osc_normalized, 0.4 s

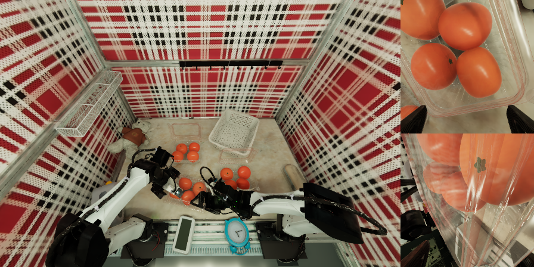R 100 60 73, 1 80 -60, -7 -59 -80, 94. L 188 202 97, 6 -24 -97, -79 58 -19, 94. Camera -51 54 796, 64 0 -77, -1 -100 0

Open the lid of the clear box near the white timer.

[0.053, -0.126, -0.031, -0.005, 0.000, 0.014, -1.00, 0.028, -0.157, -0.027, -0.057, 0.116, -0.026, -1.00]
